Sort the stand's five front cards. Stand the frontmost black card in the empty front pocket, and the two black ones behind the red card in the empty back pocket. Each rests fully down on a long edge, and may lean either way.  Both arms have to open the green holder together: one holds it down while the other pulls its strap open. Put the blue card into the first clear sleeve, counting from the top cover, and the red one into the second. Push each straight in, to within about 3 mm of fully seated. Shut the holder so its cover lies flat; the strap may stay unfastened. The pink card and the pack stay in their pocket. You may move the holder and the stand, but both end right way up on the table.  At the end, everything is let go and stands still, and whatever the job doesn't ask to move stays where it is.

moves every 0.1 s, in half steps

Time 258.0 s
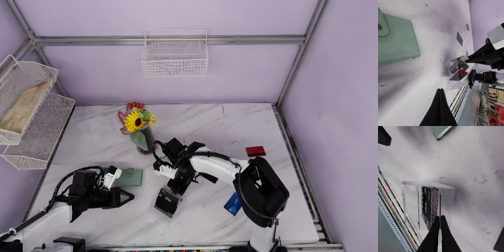C551 R483706332467593488545527585002 L444705328577558527563424483000

L505484495502508491500
L505486495500506492500
L505486495500506492500
L505488497501506494500
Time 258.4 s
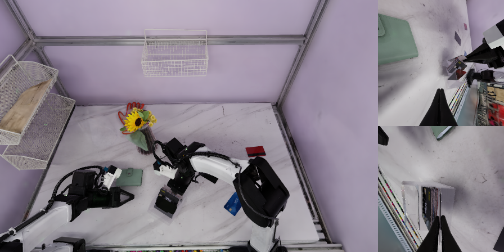C551 R483706332467593488545527585002 L444704328578556526561423482000

L503492497501504496500
L503496497
hold
hold
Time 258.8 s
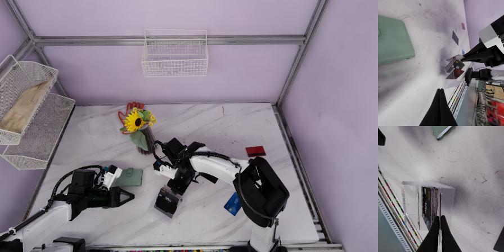C551 R483706332467593488545527585002 L445703327580555525560422481000

R500500498500500500490
R499500496
R499500494
R498500492
R498500490
R496500489
R495500487
R495500487
R495500485
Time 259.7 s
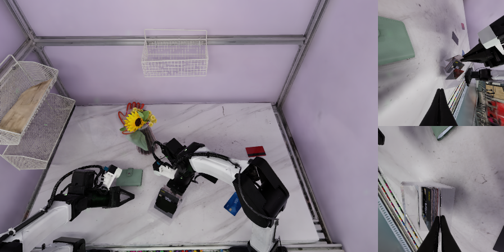C551 R482706332467594489545526585001 L445703327580555525560422480000

R494498483
R494498481
R496498480
R496496482
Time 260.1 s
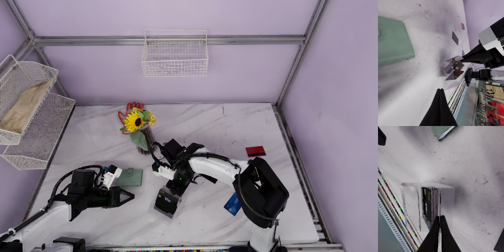C551 R482706332467594489545526586001 L445703327580555525560422481000

R498496482
R496494482
R496492482
R496490482
R496488482
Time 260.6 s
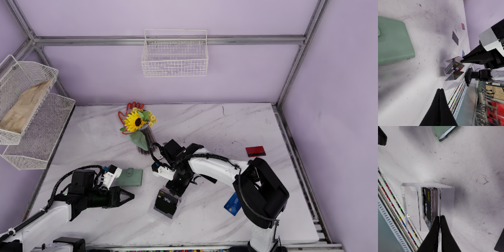C551 R481706331467594489545525586001 L444703328580555526560422481000

R495488485
R497488484
R497490486
R497490486
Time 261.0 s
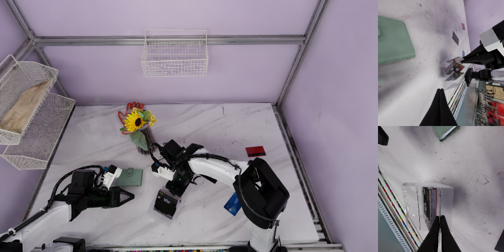C551 R481705331467594489545525586001 L444703327580555526560422481000

R497490486
R497490486
R497490488
R499494494
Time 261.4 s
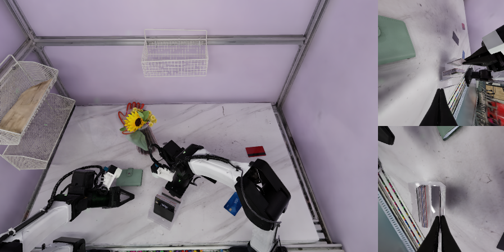C551 R481704329467594488545526585001 L444703327580555526560422481000

hold
hold
hold
R499472504
R502448510
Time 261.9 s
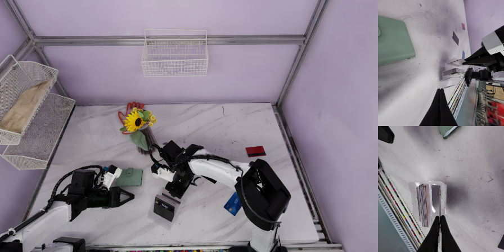C551 R482704329468594488545527585001 L444703327580555526560422481000

R506426517
R511414522
R538432535516496499499
R562456542531490491499
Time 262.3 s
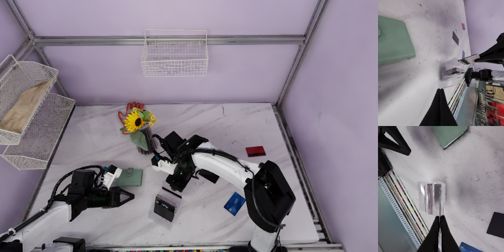C551 R484694331467594490545525585001 L444703327580555526560422481000

R580476548542486487499
R591492552548484484499
R573500552540486485499
R568502561542486485499
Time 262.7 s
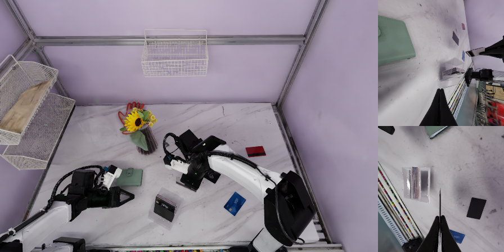C551 R496692335472596504542508591001 L444703327580555526560422481000

R567500565546486486499
R562498558543488489499
R565492562546486488499
R566490570550484487499
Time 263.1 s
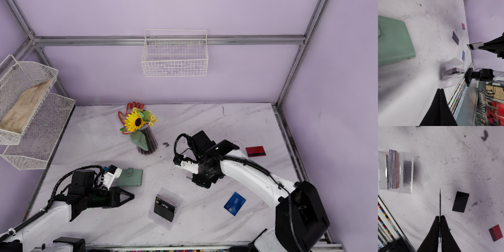C551 R507692341476595519537491593001 L444703327580555526560422481000

R559494563545486488499
R563498566546488488499
R562502570548486487499
R557504563545488488499
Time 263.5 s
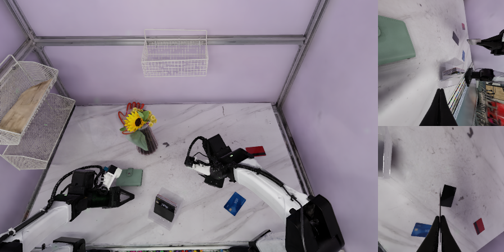C551 R518695346480592533531474591001 L444703327580555526560422481000

R560504567546486486499
R561502573550484487499
R558502567546486488499
R558500571550486487499
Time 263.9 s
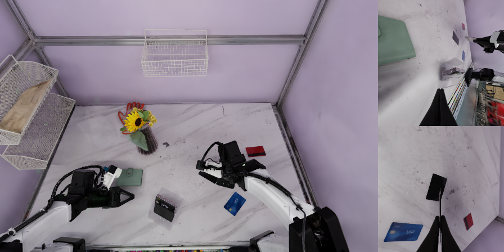C551 R528699351482587547525458587001 L444703327580555526560422481000

R557496576554484486499
R554494570549486489499
R554492572551484489499
R555488576555482490499
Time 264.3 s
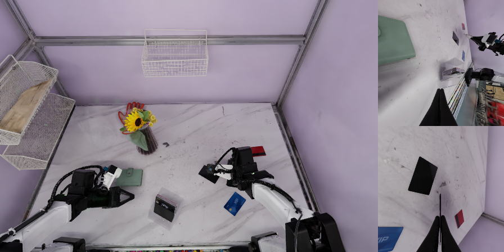C551 R539704356484579560519443580001 L444703327580555526560422481000

R548488569551484489499
R541498565553482489499
R528506563552480487499
R524508552546484488499
